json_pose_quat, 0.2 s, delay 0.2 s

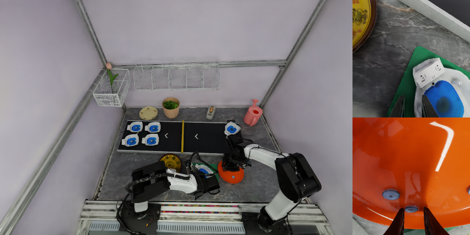R 256 -147 19, -6 28 -96, -98 -17 2, 25. L 198 32 28, 63 3 -78, 38 -88 27, 21. Camera -100 89 894, 64 8 -76, 9 -100 -3
{"right": {"position": [0.256, -0.147, 0.019], "rotation": [0.087, -0.757, 0.637, 0.116], "gripper": 0.025}, "left": {"position": [0.198, 0.032, 0.028], "rotation": [0.065, 0.913, 0.232, 0.329], "gripper": 0.021}}

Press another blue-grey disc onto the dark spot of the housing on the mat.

{"right": {"position": [0.254, -0.149, 0.017], "rotation": [0.083, -0.757, 0.637, 0.117], "gripper": 0.010}, "left": {"position": [0.199, 0.031, 0.028], "rotation": [0.065, 0.912, 0.233, 0.330], "gripper": 0.000}}
